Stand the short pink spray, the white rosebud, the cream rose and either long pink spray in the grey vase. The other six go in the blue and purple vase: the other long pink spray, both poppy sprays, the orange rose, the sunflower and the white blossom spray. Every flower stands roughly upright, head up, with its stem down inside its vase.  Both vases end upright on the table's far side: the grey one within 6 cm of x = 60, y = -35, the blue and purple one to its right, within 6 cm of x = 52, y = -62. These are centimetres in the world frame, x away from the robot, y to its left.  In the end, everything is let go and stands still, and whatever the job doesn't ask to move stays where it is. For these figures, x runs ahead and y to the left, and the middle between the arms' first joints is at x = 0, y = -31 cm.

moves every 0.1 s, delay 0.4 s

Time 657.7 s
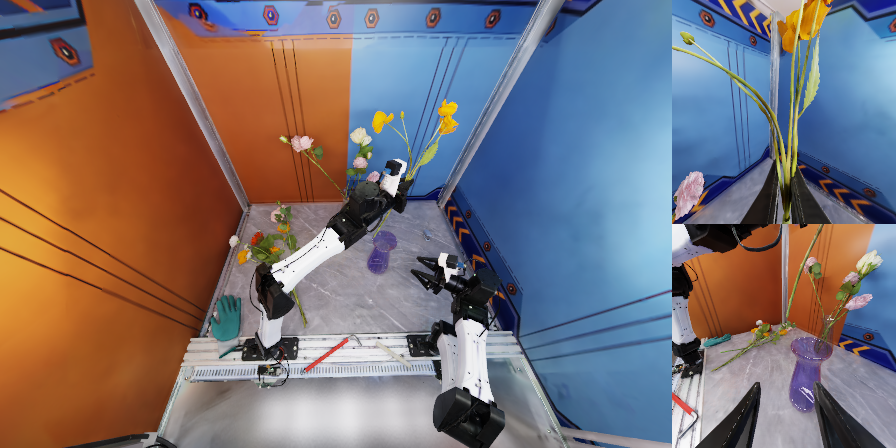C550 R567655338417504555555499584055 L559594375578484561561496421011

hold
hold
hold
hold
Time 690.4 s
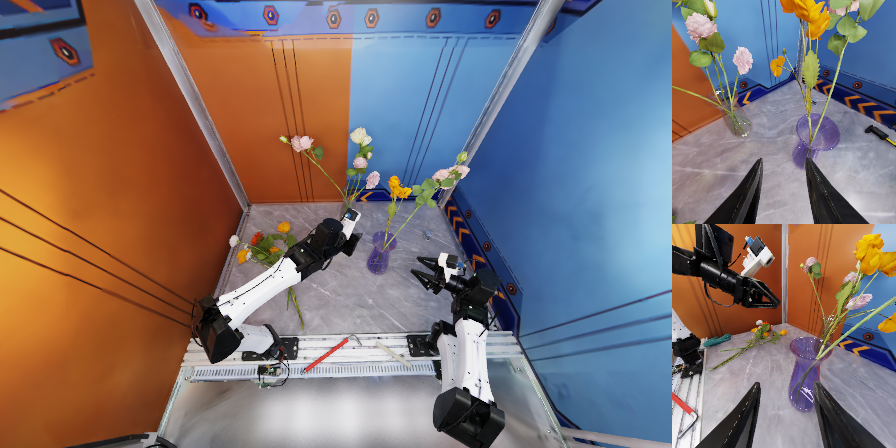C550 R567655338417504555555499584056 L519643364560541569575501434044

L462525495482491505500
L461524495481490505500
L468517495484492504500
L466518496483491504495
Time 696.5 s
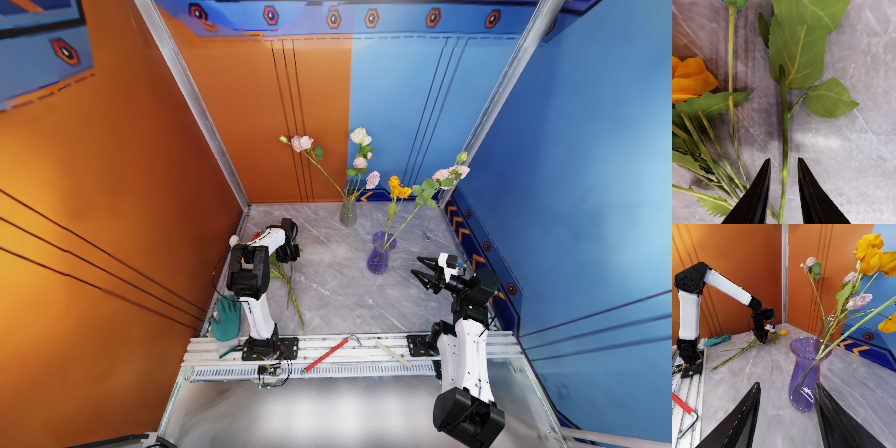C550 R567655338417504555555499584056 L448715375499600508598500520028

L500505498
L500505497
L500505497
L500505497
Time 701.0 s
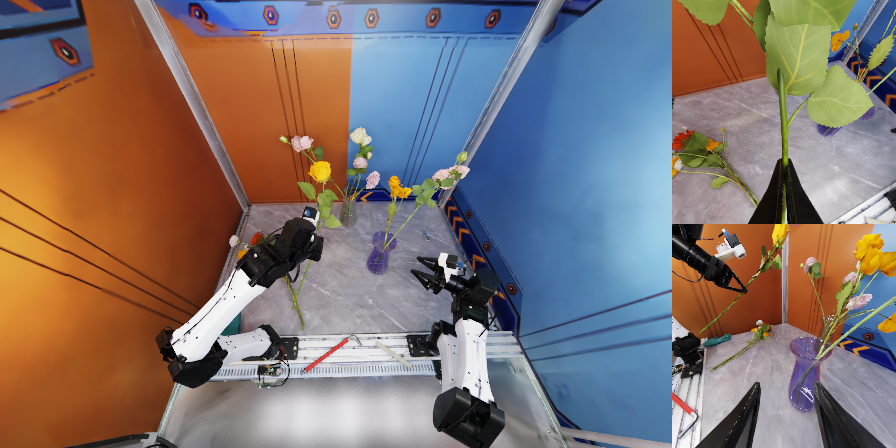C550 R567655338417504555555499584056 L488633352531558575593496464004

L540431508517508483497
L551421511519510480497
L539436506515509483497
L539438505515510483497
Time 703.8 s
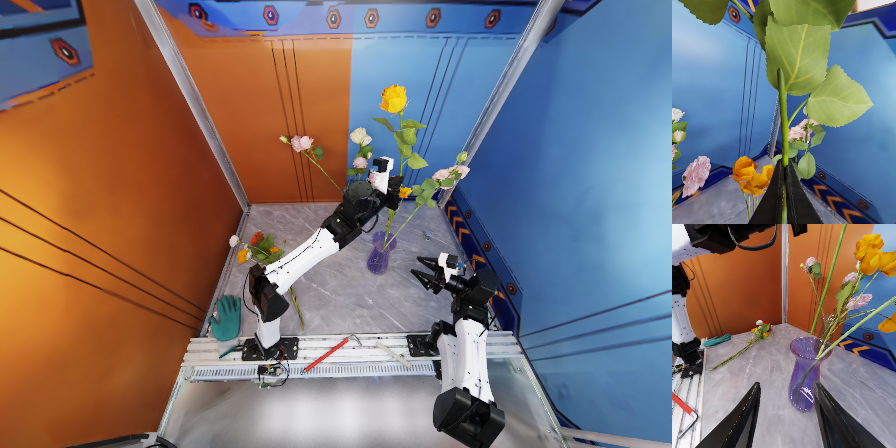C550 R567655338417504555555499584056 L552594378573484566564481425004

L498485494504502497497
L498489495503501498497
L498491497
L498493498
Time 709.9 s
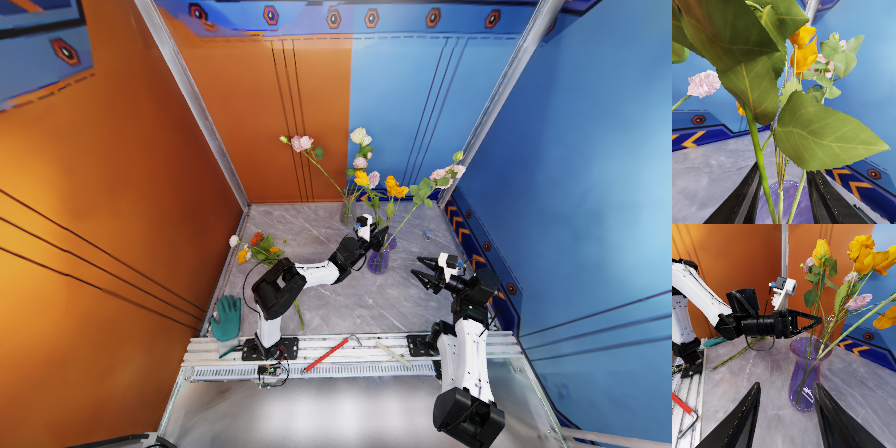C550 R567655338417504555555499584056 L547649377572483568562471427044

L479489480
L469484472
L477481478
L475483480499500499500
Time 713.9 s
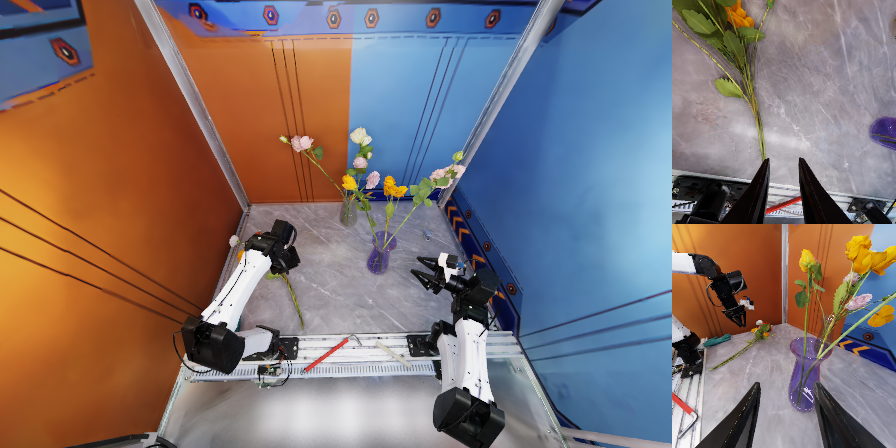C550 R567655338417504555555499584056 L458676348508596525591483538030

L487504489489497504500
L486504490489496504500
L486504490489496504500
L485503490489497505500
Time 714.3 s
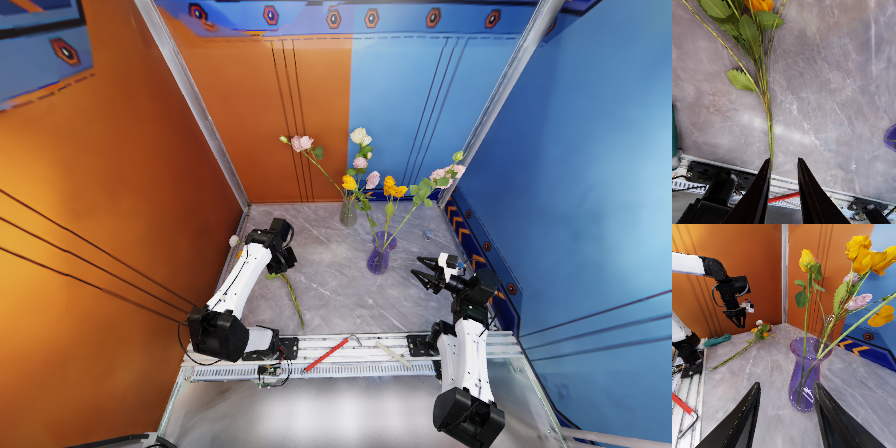C550 R567655338417504555555499584056 L454678347504599516590489543027

L487502490490497505500
L489501490492498504500
L491500490493499503500
L492499491494499503500
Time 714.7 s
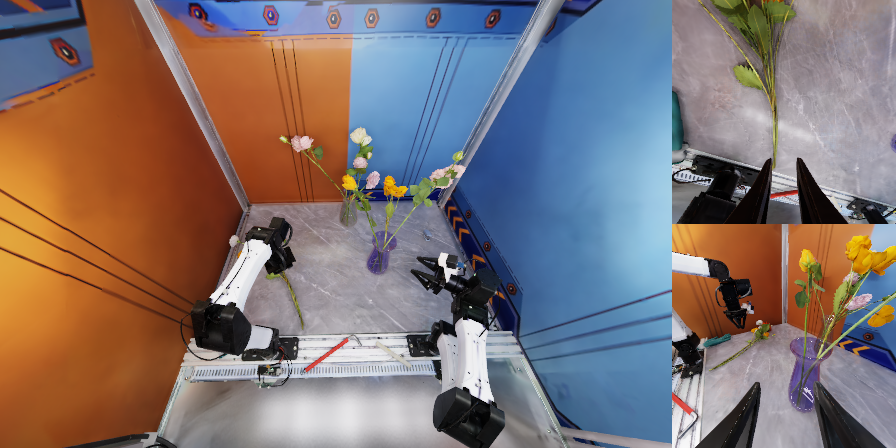C550 R567655338417504555555499584056 L452680346503599510588493547025

L492499492495499503500
L493499492495499503500
L494499493495499502500
L496500494496499502500
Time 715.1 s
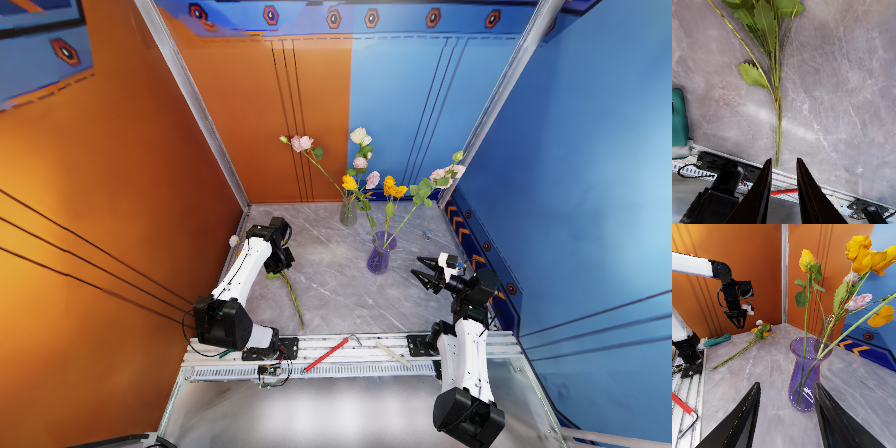C550 R567655338417504555555499584056 L451681346501600506588496548025

L498500496
L499500498
hold
hold
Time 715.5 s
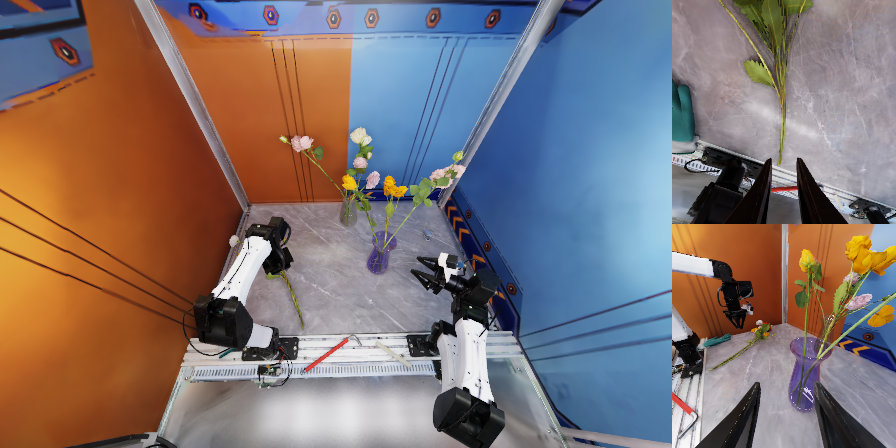C550 R567655338417504555555499584056 L449680345500600503587499548025

hold
hold
L498514507502499500505
L495527513503498501505
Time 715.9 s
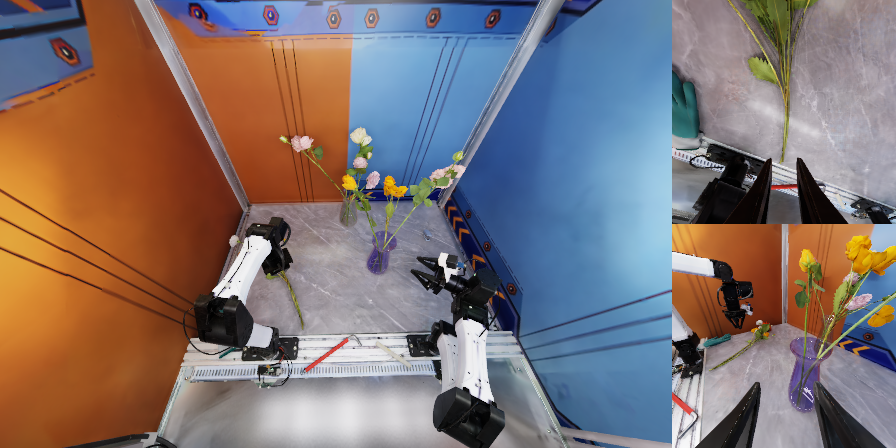C550 R567655338417504555555499584056 L449680344499600501587501549025

L493540517504497502500
L493535514503497502500
L495536515504498501500
L495538516505498501500
L495544514504498501500
L496538511503499500500
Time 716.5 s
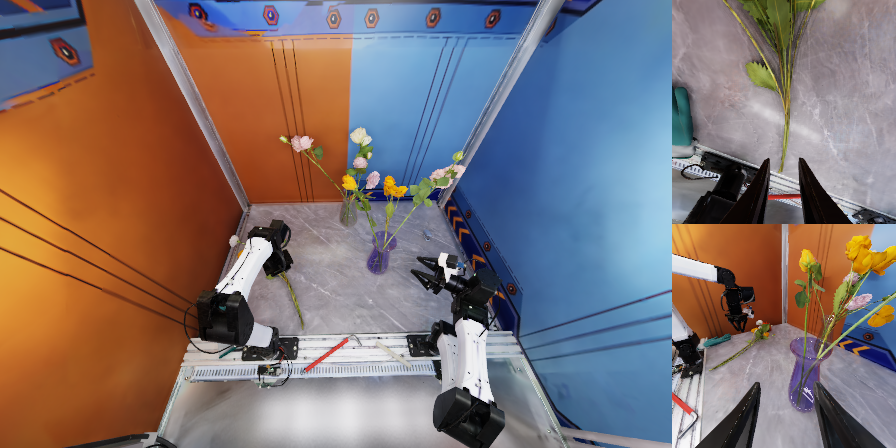C550 R567655338417504555555499584056 L447687346497600502587501550029

L497532511504499500500
L498527509504499500500
L499526506
L498525504
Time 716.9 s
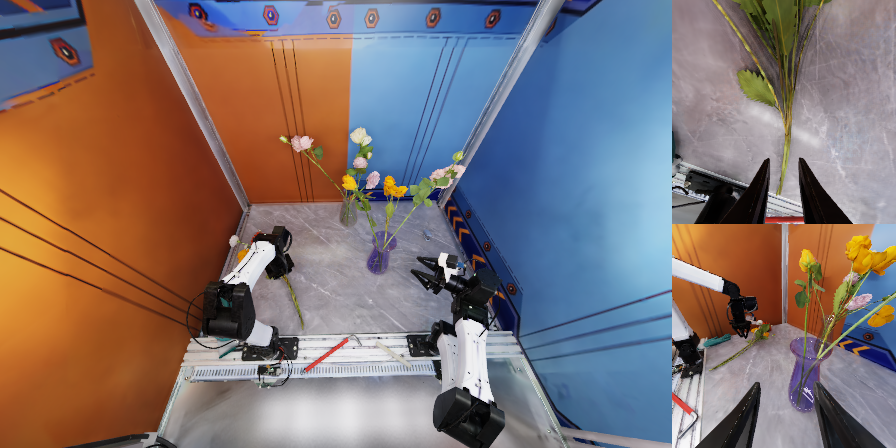C550 R567655338417504555555499584056 L446699349496600503586502552029

L498521503
L498518501
L498516500
L498516499
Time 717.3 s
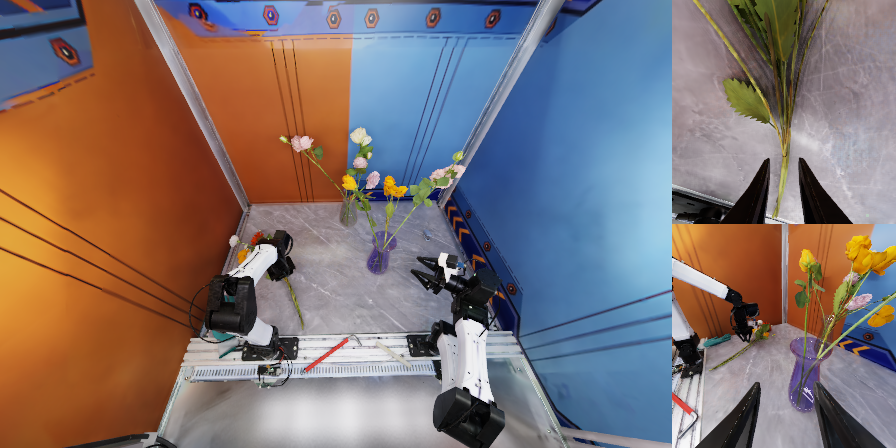C550 R567655338417504555555499584056 L446706351496600505585501552029

L498516498
L498516497
L498514497
L498511497
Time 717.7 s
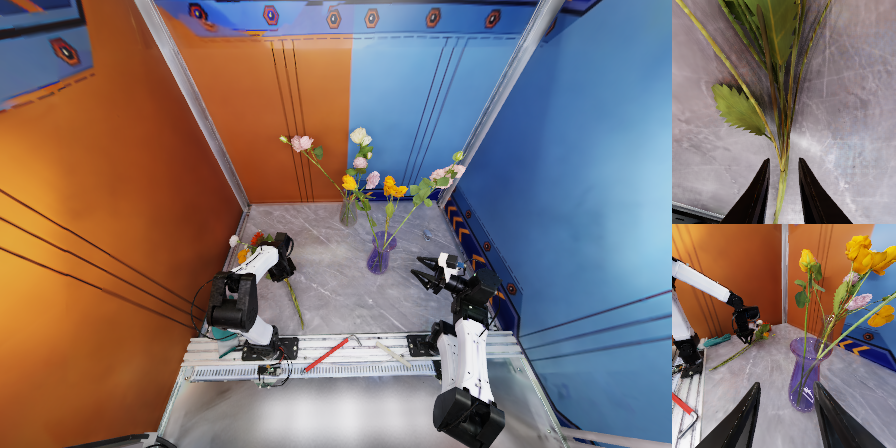C550 R567655338417504555555499584056 L445710352496600506585500553029

L498508496
L499507495
L499507495
L499505496
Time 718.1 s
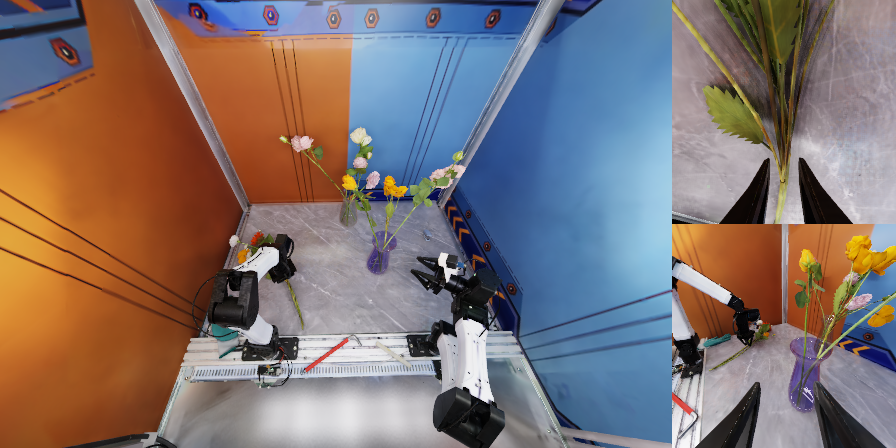C550 R567655338417504555555499584056 L445713352496600506585500553029

L499503498
L499502499
hold
hold
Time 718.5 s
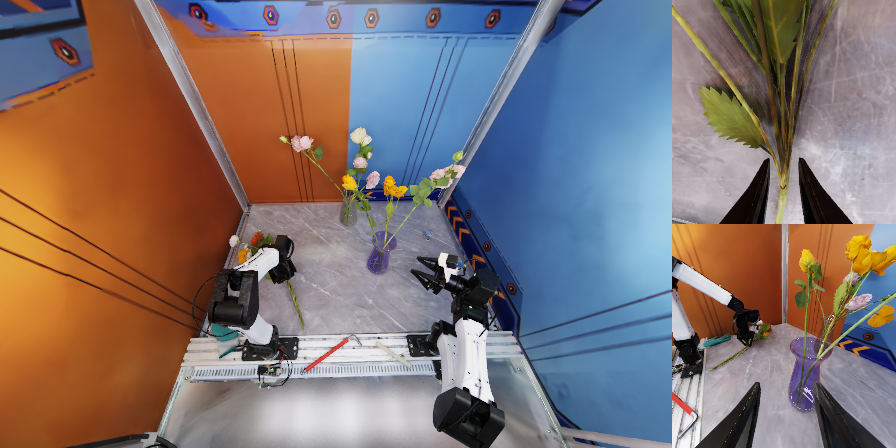C550 R567655338417504555555499584056 L445714352496600506585500553029

L500500499500501500470
L500500499500500500470
L500500499500500500485
L500499500500500500485
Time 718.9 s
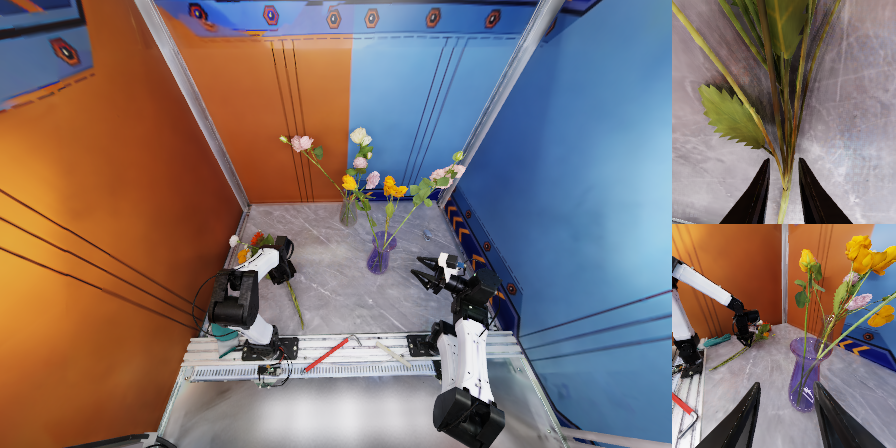C550 R567655338417504555555499584056 L445714351496600506585501553029

L500499500500500500485
hold
hold
hold
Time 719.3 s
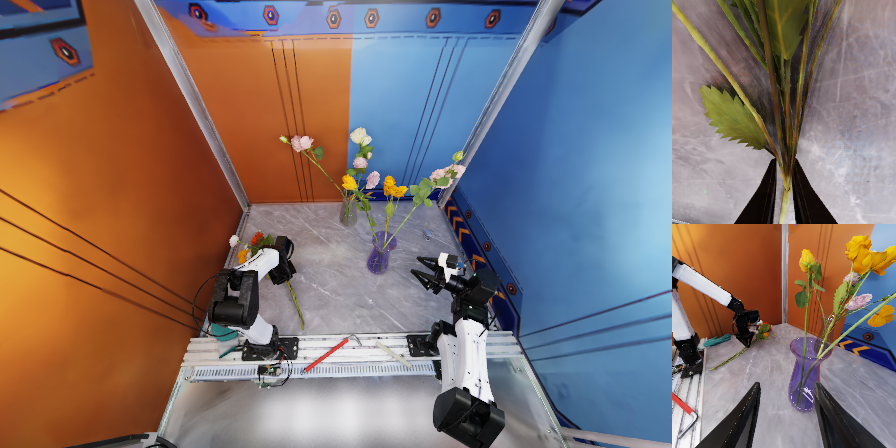C550 R567655338417504555555499584056 L445715351496600506585501552016

hold
L501490499501500500490
L501481499502500501490
L502469498504500502490
L502459500506500503490
L503446502509500504490
L504438501510500505490
L503433498510499505490
L502431495509498505490
L500452495506498504490
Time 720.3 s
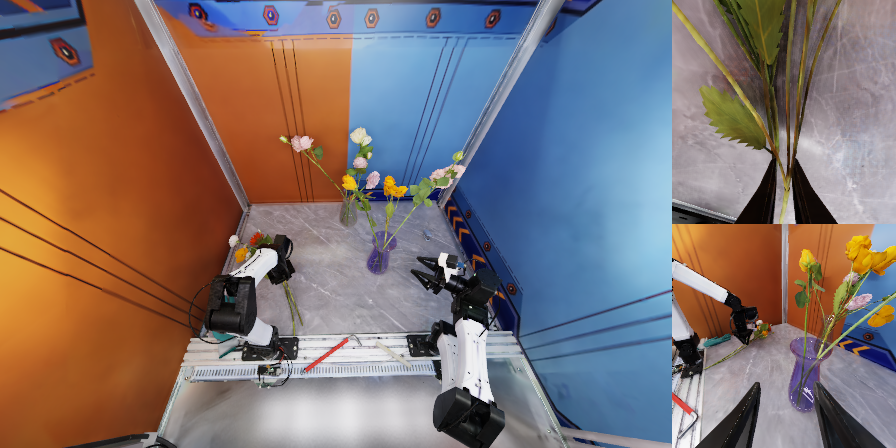C550 R567655338417504555555499584056 L444708350494600507585501552016

L499473494502498503490
L498490494
L500494498
L501493502
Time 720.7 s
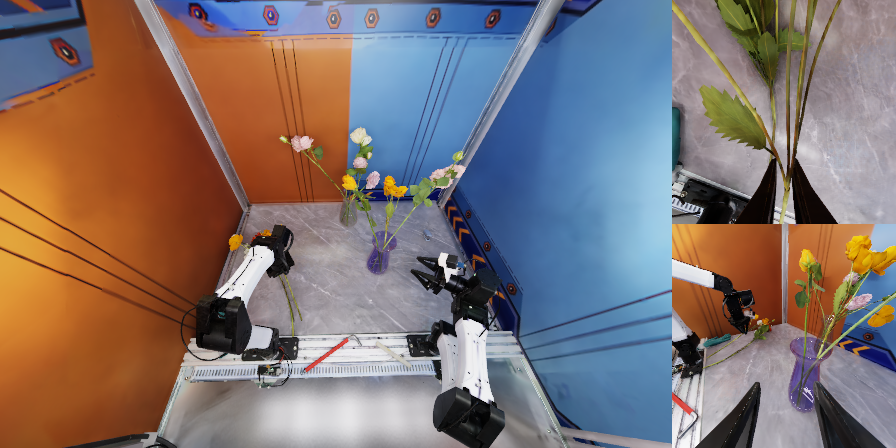C550 R567655338417504555555499584056 L446689351490598518586499551016

L502493504503499501490
L502493504503500501490
L501494504
L500496502
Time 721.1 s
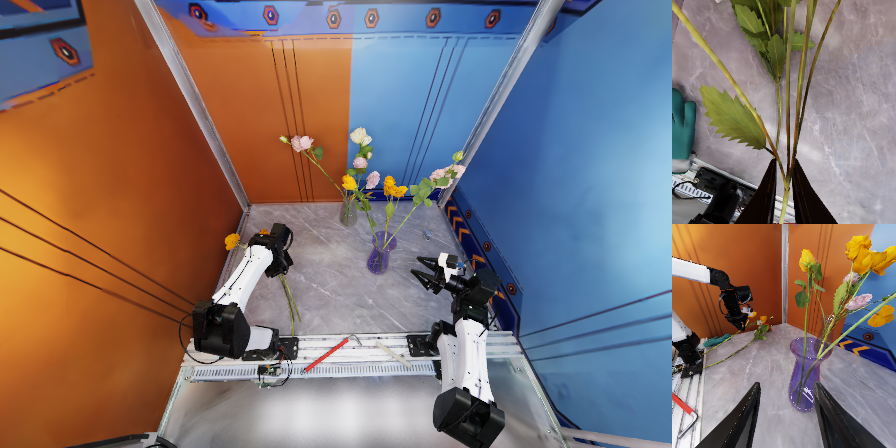C550 R567655338417504555555499584056 L445686348488598516585502552016

L500498501
hold
hold
hold
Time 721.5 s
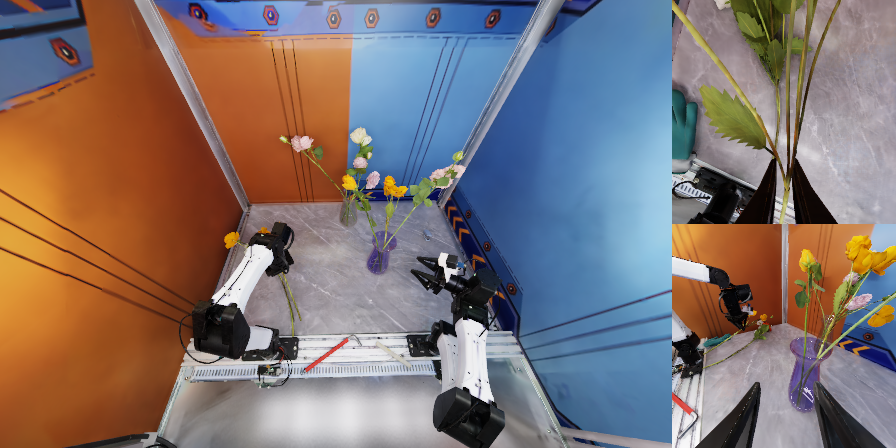C550 R567655338417504555555499584056 L446685349487598517585502553016

L509487501506506500490
L518474502510512501490
L524462503515517502490
L525458504517519502490
L523460504516519503490
L522463504515519504490
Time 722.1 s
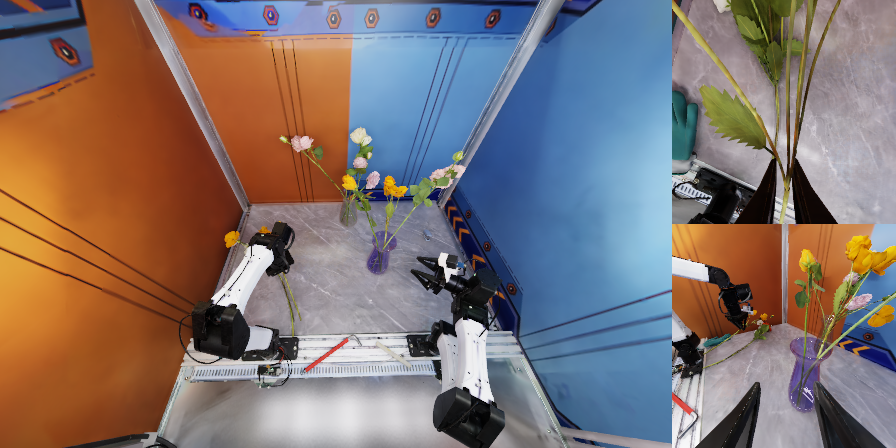C550 R567655338417504555555499584056 L447683349487597520586501551016

L523463505515520505490
L524462505515520505490
L525459506516520505490
L527458507517520504490
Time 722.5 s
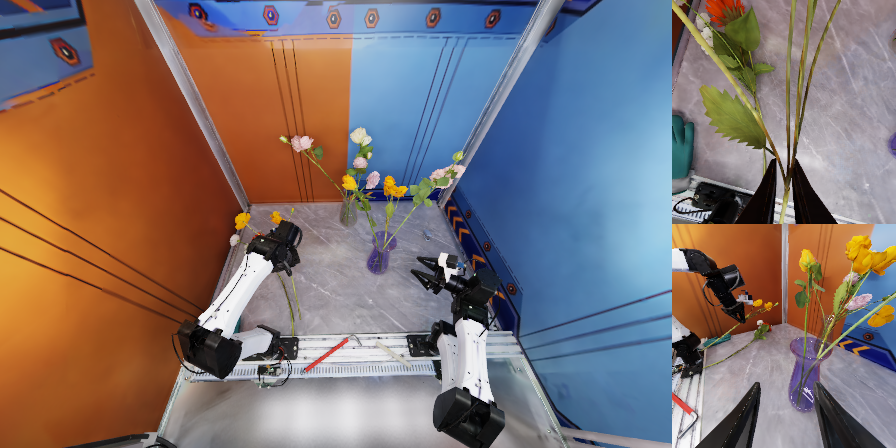C550 R567655338417504555555499584056 L456670350493592539594494532016

L529456508518520503490
L532455509519520502490
L537451512520520501490
L542448513520519500490
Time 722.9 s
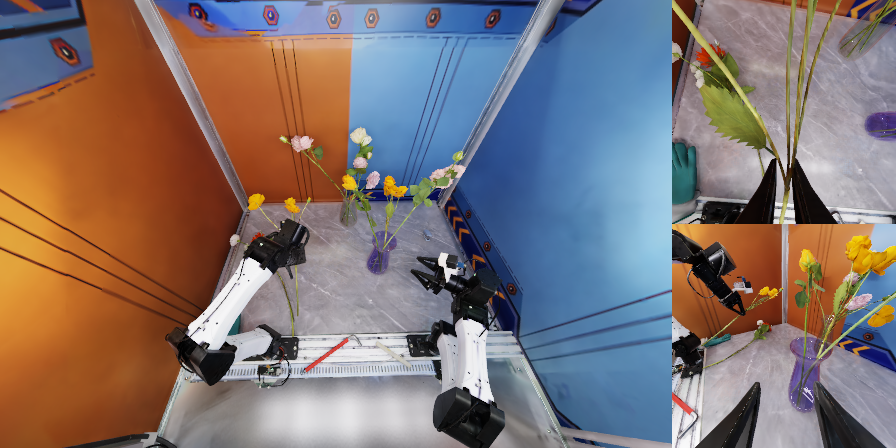C550 R567655338417504555555499584056 L465658351499585553599494511016

L547446515520519498490
L552447517520518497490
L555450518518517496490
L558449518517516495490
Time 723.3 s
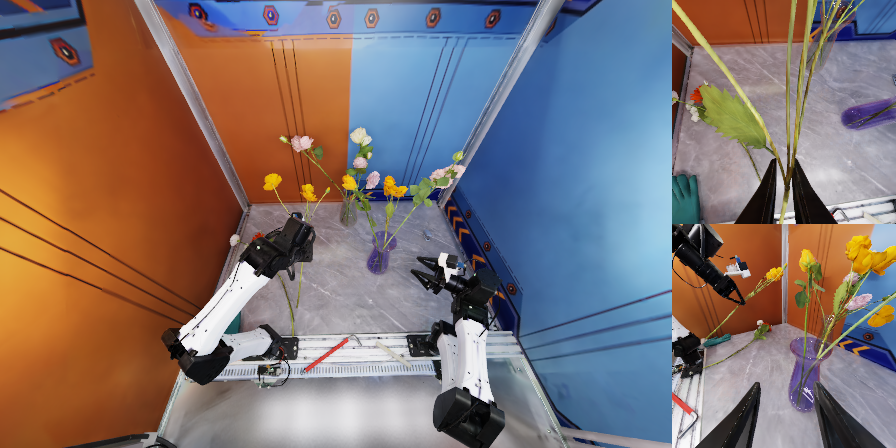C550 R567655338417504555555499584056 L475645351511575566599496489016

L560448518517515493490
L561448518517514492490
L561448516516514492490
L561447516516514491490
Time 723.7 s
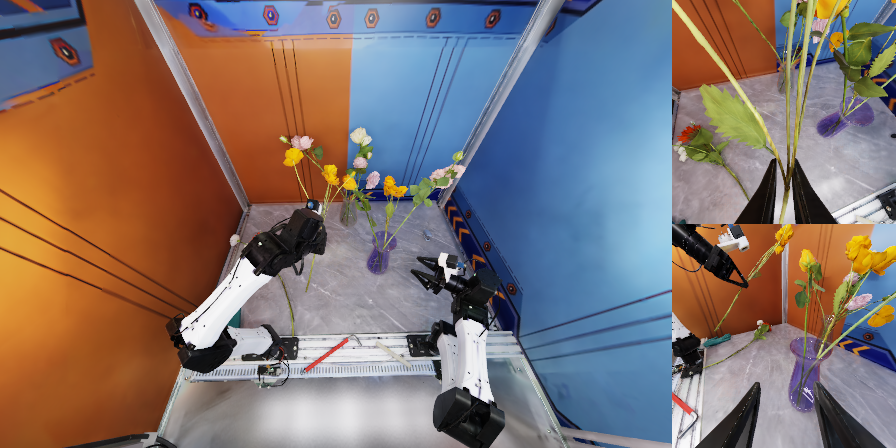C550 R567655338417504555555499584056 L490629354526562574595496469016

L563449516516515491490
L566453515517517491490
L564464514516517491490
L561474513515517492490
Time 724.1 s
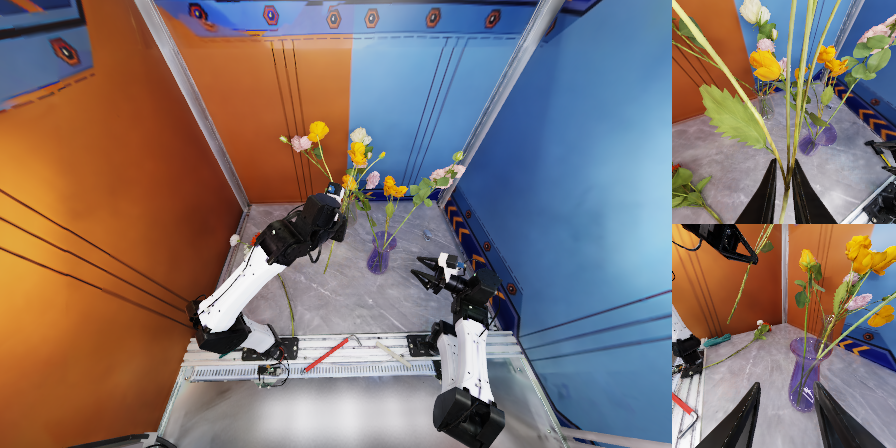C550 R567655338417504555555499584056 L507614358540549577590496456016

L557480512514517492490
L557481512515517491490
L557483511516517489490
L554485510516516489490
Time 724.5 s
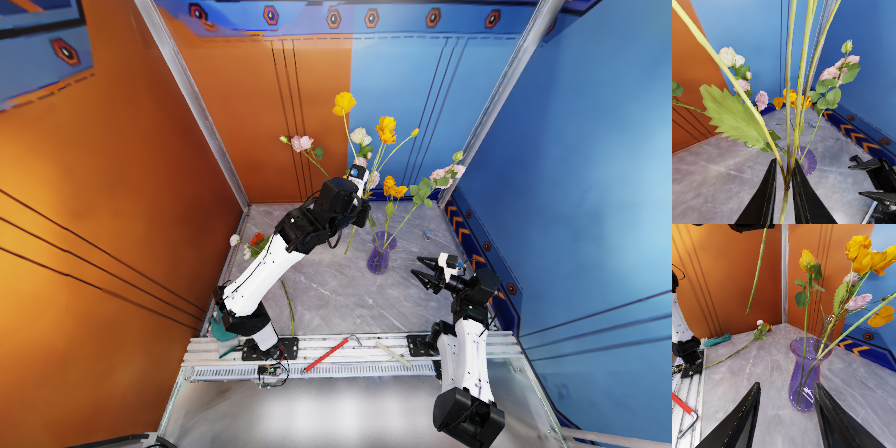C550 R567655338417504555555499584056 L524602362553536577583496444016

L543489507513513491490
L539493507511512493490
L535496507510511494490
L534498506510511494490
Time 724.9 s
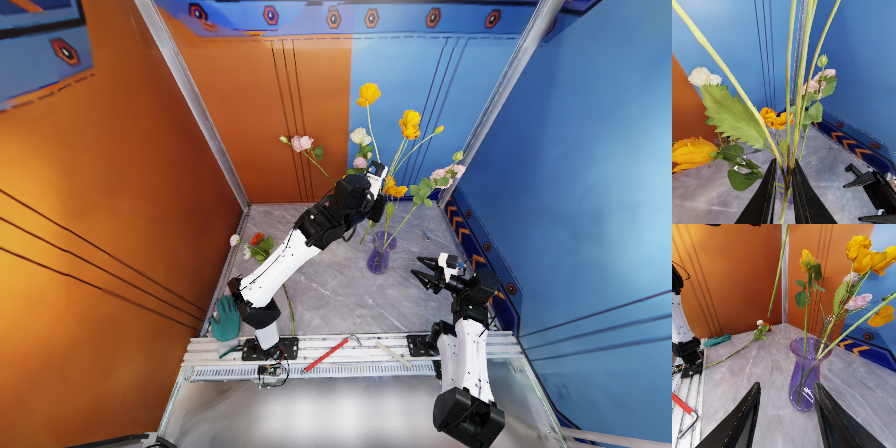C550 R567655338417504555555499584056 L538600366564525573576498435016

L531500506509510495490
L528502505508509496490
L526502505507508496490
L524503504506508497490
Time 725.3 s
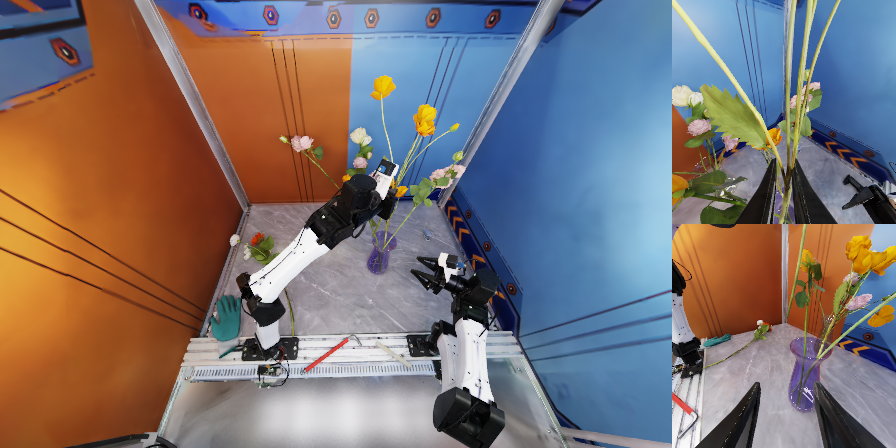C550 R567655338417504555555499584056 L546598368571515569570499429016

L523503504506507497490
L523505504506507498490
L521504504505507498490
L518503503505506498490
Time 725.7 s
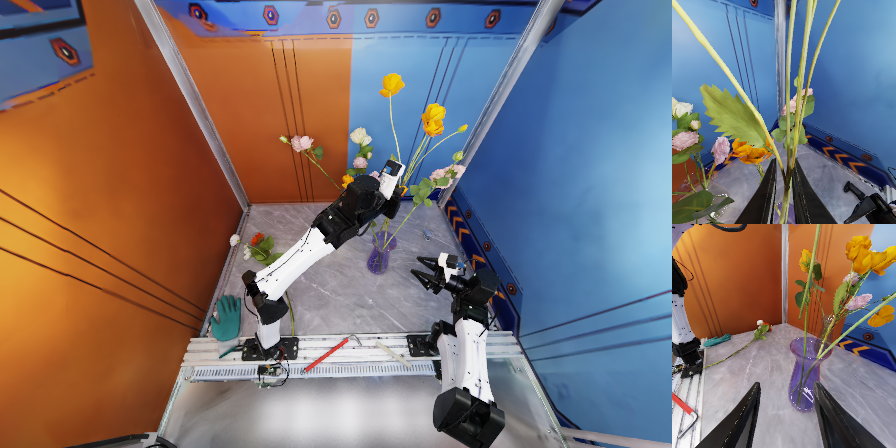C550 R567655338417504555555499584056 L551597369574510566566501425016

L515502502504505498490
L513500501504504498490
L511499501504504498490
L511500502504504498490
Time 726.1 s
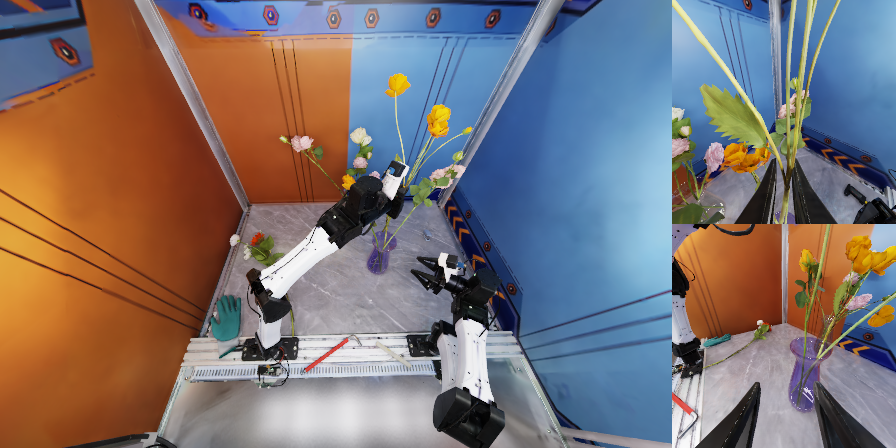C550 R567655338417504555555499584056 L554598370576508564564502423016

L511500502504504498490
L510501501503504498490
L508503501502503499490
L505503500
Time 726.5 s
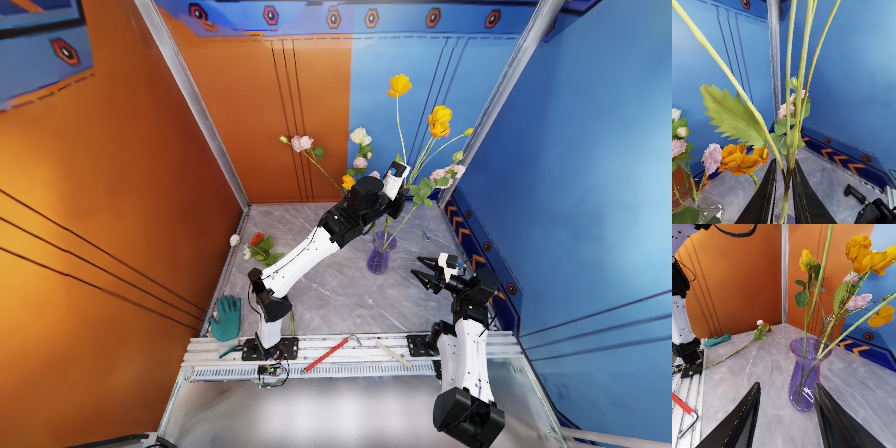C550 R567655338417504555555499584056 L555598370577507563564502423016

L502502501
hold
hold
L499502501
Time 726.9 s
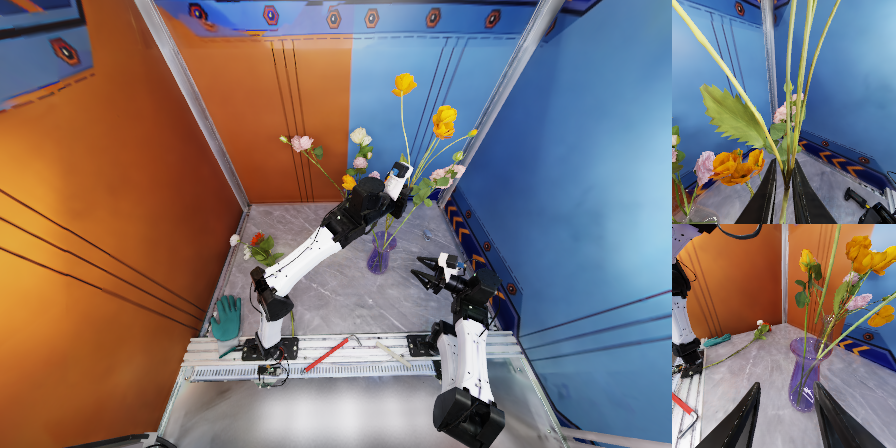C550 R567655338417504555555499584056 L557598370579504561561503421016

L499502501
hold
hold
hold
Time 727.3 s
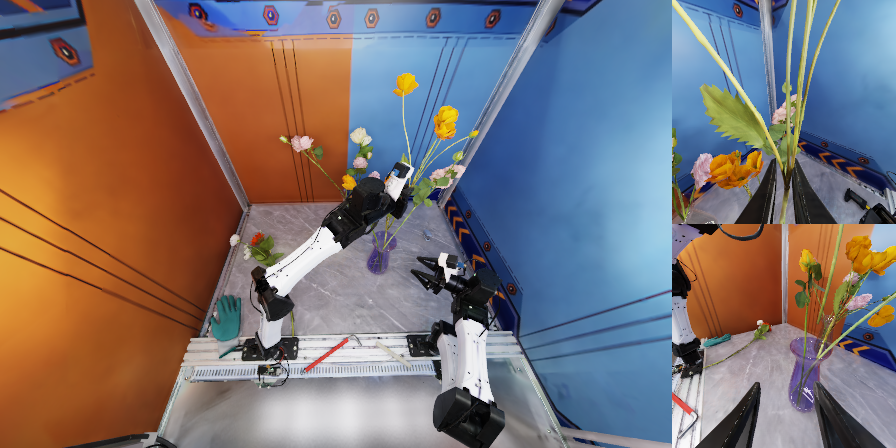C550 R567655338417504555555499584056 L558598370580503560560503420016

L501514500499499502490
L502527499499499503490
L503537497500499505490
L500528493502499503490
L495511490505499499490
L492501488507499496490
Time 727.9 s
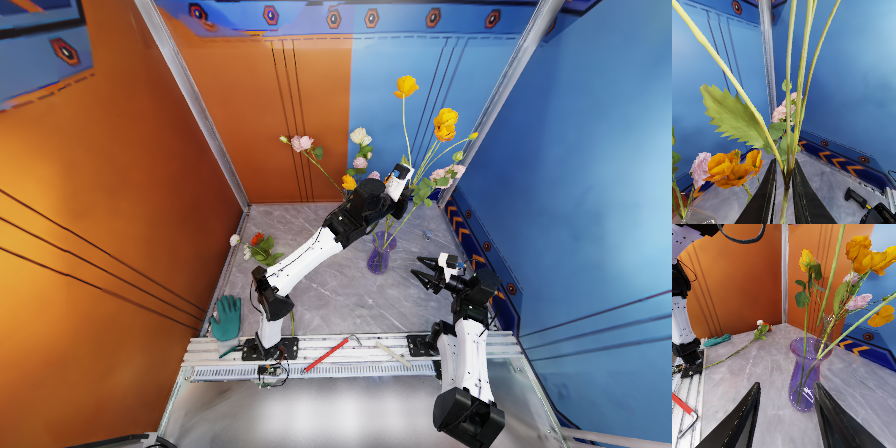C550 R567655338417504555555499584056 L559602371580506560560504420016

L491485489508499493490
L491488492508499493490
L491495494507499494490
L491500495507499495490
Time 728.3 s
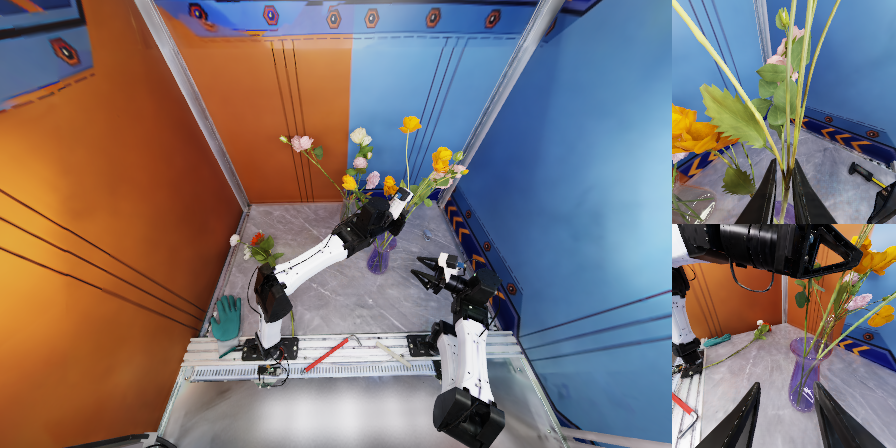C550 R567655338417504555555499584056 L561625371578520559559506420016

L492507496506499496490
L493509496507499496490
L492504496507499495490
L493504496507499495490
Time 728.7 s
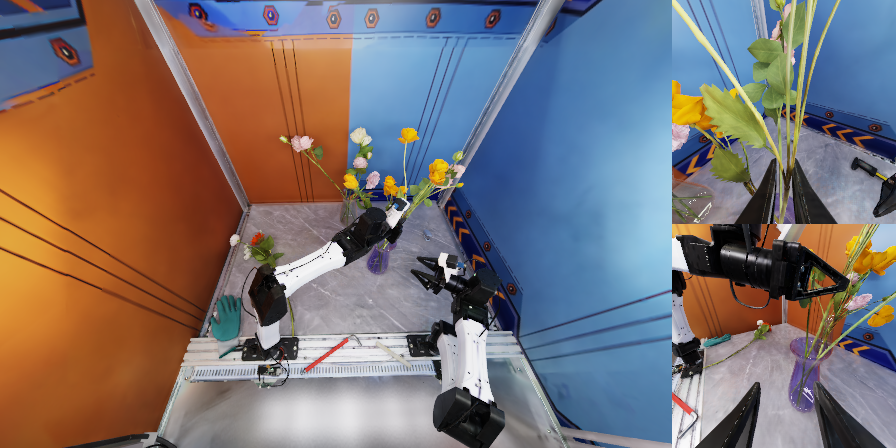C550 R567655338417504555555499584056 L560633370578519559559508420016

L493500497507499494490
L494499497507499494490
L495490498507499494490
L497488498506499495490
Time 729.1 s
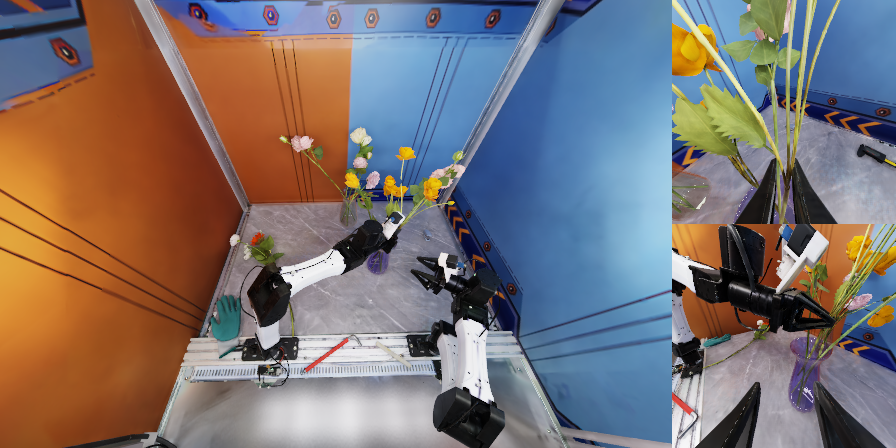C550 R567655338417504555555499584056 L559647369578522559558511420016

L498489499506499495490
L497494499505499496490
L497497499505499497490
L498496499504499497490
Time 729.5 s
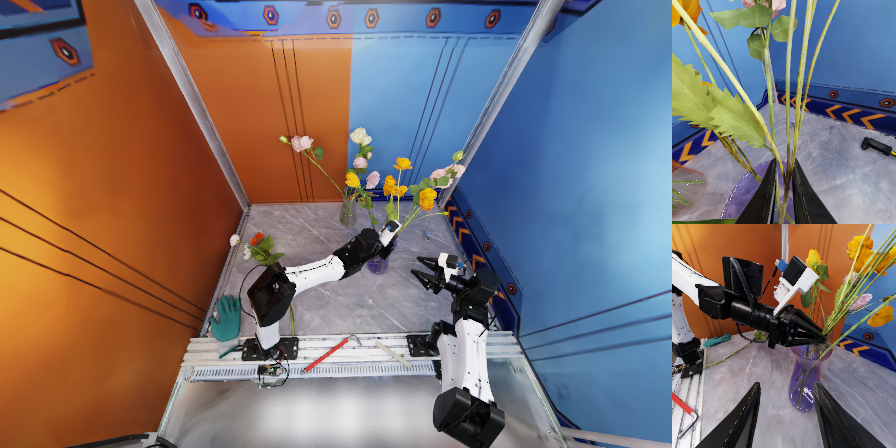C550 R567655338417504555555499584056 L558655368578521559558513420016

L499496500504499497490
L499497500503499497490
L500499501503499498490
L500501501503499499490
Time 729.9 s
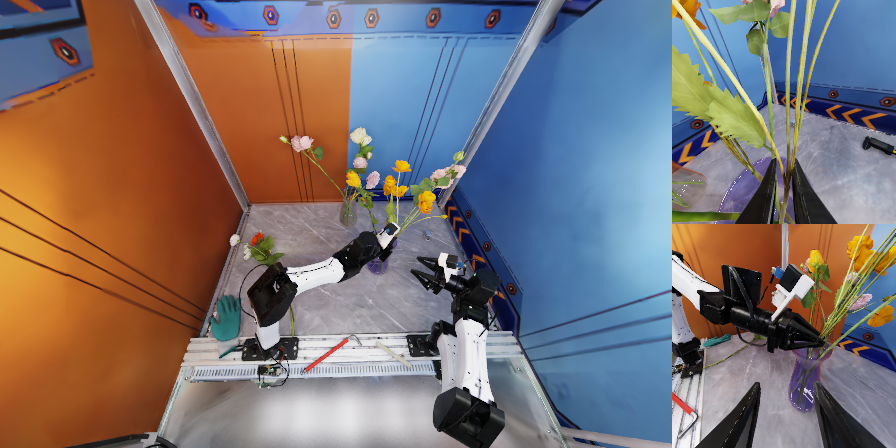C550 R567655338417504555555499584056 L557657368578518560558514420016

L500501501
hold
hold
L501499501
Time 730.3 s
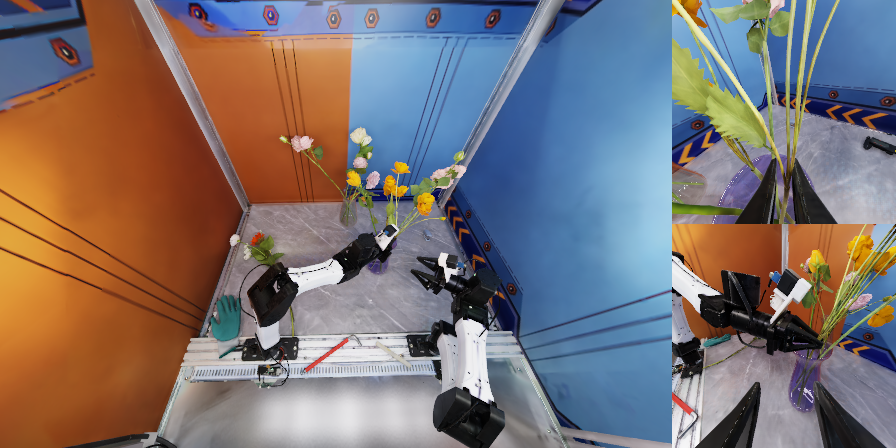C550 R567655338417504555555499584056 L557658368578517560558514420016

L501498502
L500498502
L500498501
hold
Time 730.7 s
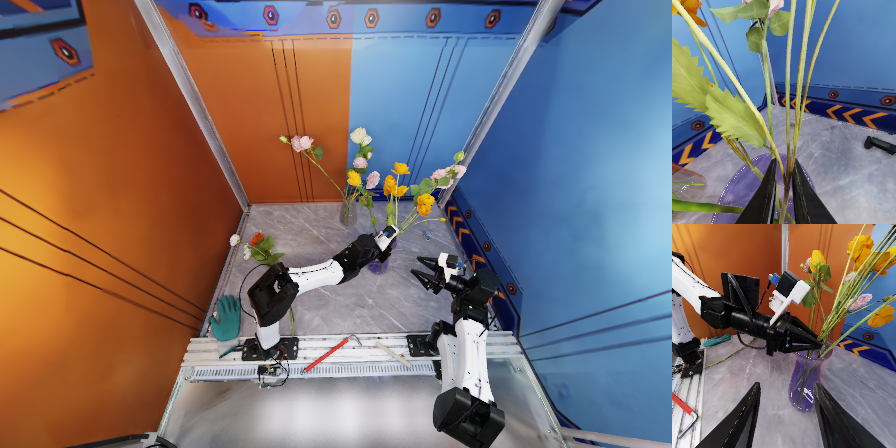C550 R567655338417504555555499584056 L557658367579516560558515420016

hold
hold
L500499500500499499531
L500499500500500499531
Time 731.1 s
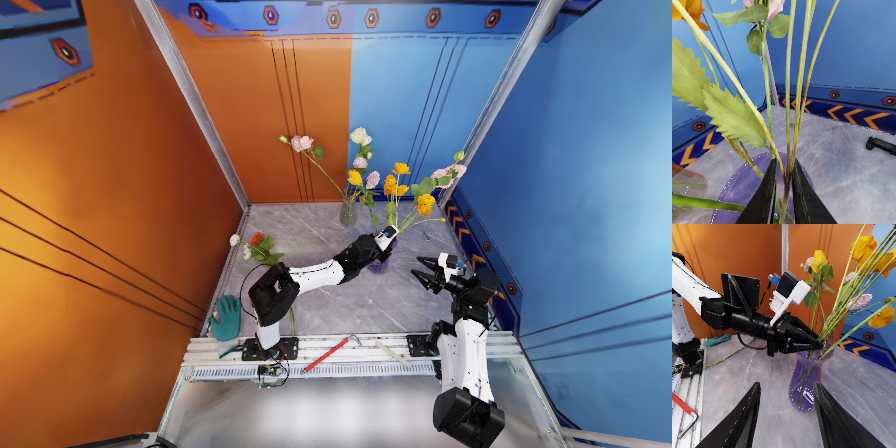C550 R567655338417504555555499584056 L557658368578515560558516420016

L500499500500500499524
L500502499
L500504499
L500504499
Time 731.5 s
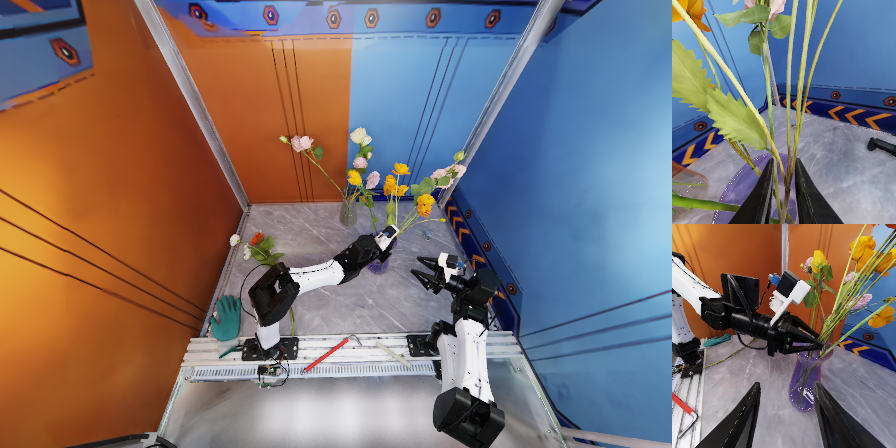C550 R567655338417504555555499584056 L557658368578514561559516421033

L489500490
L478495481
L468487474
L472482478
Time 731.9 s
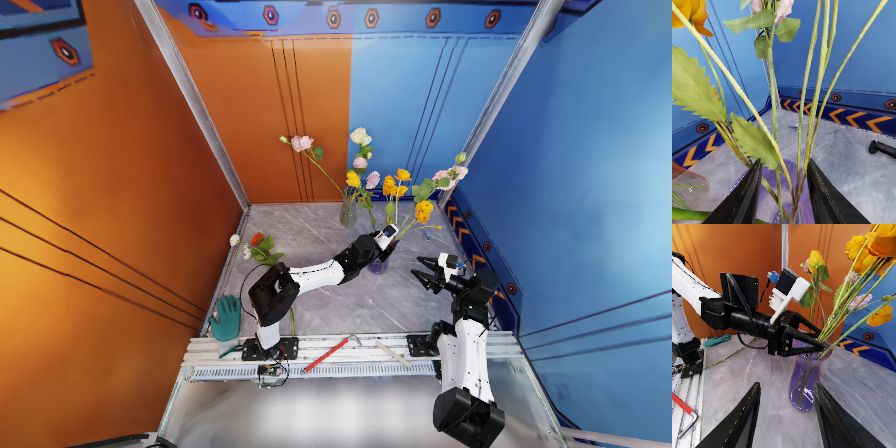C550 R567655338417504555555499584056 L557657368578513562560516421045

L469477483499498499500
L464479485497496499500
L456485484494495501500
L466488487495496500500
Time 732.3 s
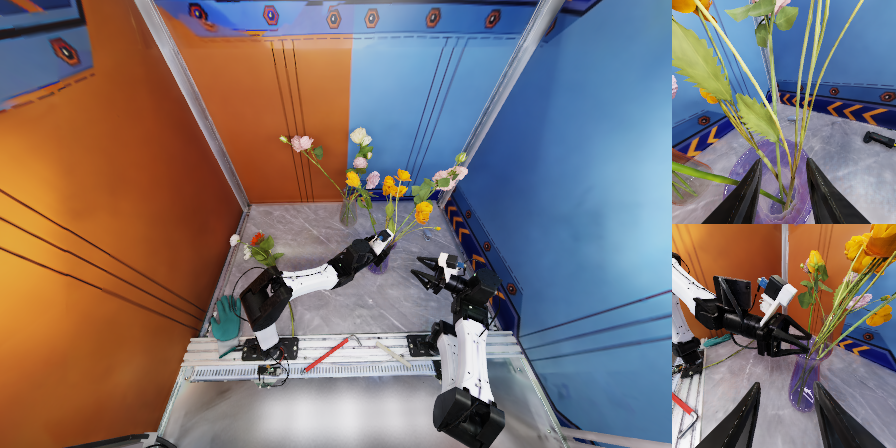C550 R567655338417504555555499584056 L551659364578516561559516421045

L464491493492494500500
L459499500489491501500
L450505503486489502500
L459502502489490501500
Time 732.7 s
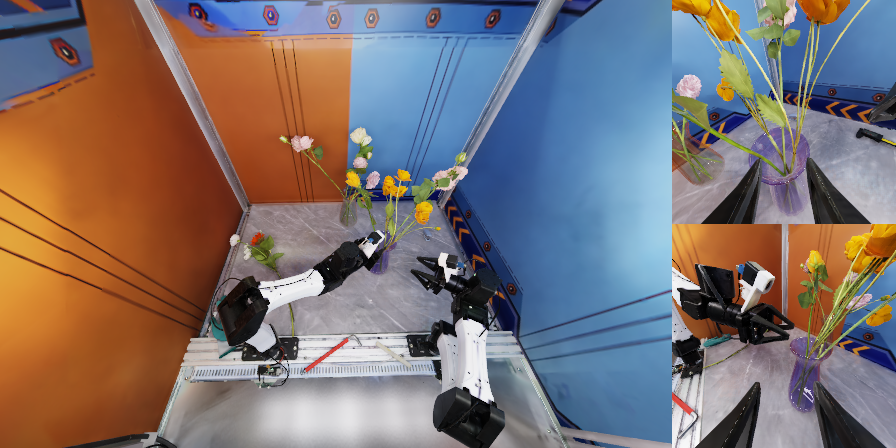C550 R567655338417504555555499584056 L541653358577516562561514422045

L459501502488490501500
L458504501487490502500
L449507502485488502500
L460504500488491501500
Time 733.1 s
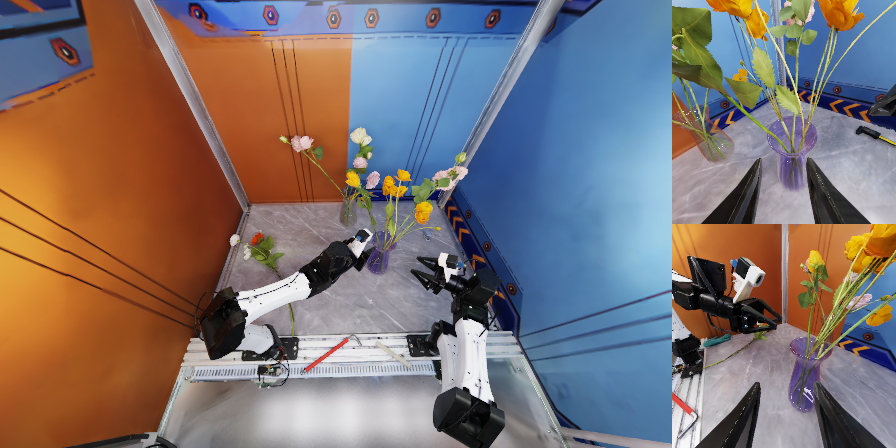C550 R567655338417504555555499584056 L530651357572522566566508425045

L460506499487491501500
L459510499485490502500
L456510499484489502500
L454506498483488501500
